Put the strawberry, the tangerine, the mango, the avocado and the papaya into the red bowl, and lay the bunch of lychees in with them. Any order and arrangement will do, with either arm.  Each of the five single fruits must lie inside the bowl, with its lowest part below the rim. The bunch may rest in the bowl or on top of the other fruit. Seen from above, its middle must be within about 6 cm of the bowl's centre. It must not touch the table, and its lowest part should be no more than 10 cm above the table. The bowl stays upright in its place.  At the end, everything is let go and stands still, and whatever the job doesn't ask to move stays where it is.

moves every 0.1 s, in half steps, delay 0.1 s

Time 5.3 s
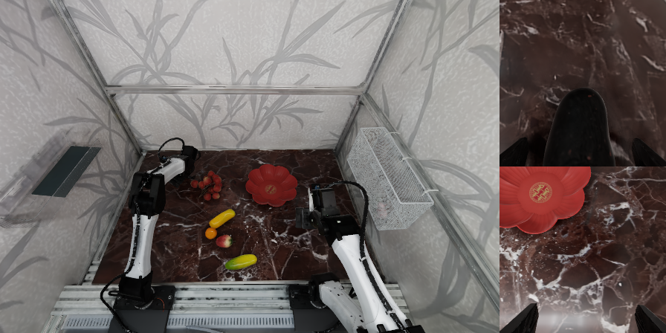C550 R556680344501583556600499500085 L404719420445576534542490590089

hold
hold
L502498499499500498460
L500500500499500498460
L500500500499500498471
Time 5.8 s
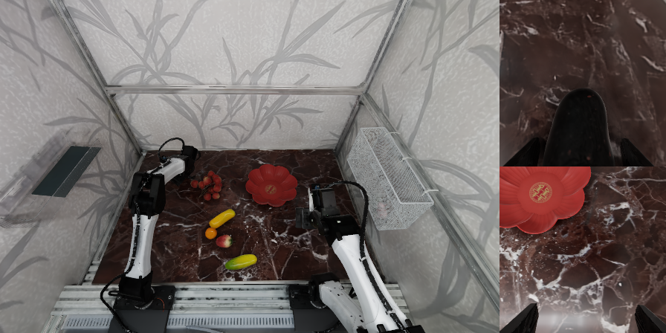C550 R556680344501583556600499500085 L404719420445576534542490590060

L503498501499500498490
L503500501499500498492
L503498501499500498493
L503498501499500498493
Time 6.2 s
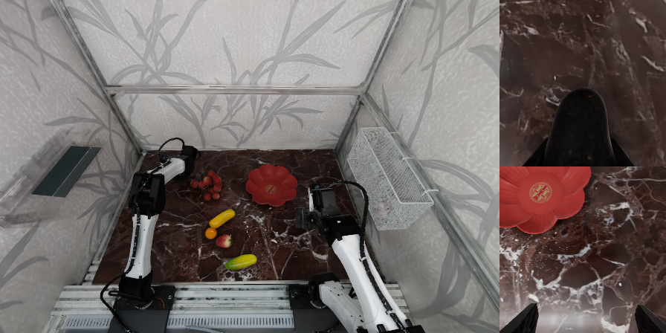C550 R556680344501583556600499500085 L404719420445576534542490590048

L511476496500504500495
L518454492502506499506
L537422486502514499500
L556388479504524499500
